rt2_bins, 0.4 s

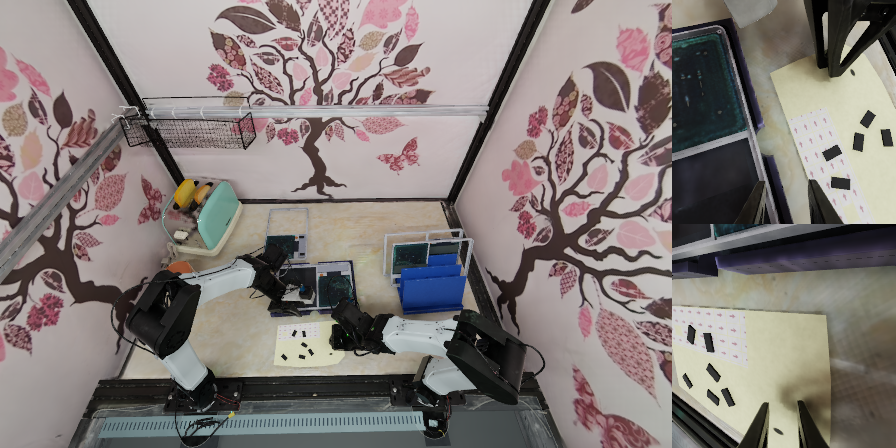R 135 -53 20, 15 50 -86, 8 -87 -49, 19. L 223 55 57, -21 -57 -79, -96 27 5, 29. Camera -127 -62 892, 64 0 -77, -2 -100 -1

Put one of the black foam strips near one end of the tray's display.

0 127 128 128 128 128 128 204 96 145 123 128 134 113 175
